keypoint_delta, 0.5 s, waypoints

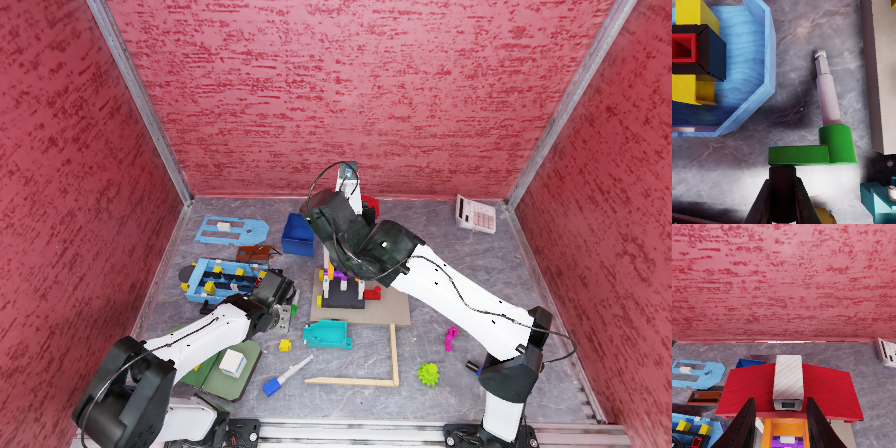R 22 506 480, 1 37 93, 100 1 -1, 36. L -153 839 389, 3 91 42, 99 2 -11, 17. Camera 898, 0 76 65, 100 -1 0

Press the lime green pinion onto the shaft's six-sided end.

R538524458492533483501530487 L516435502488496508523497506
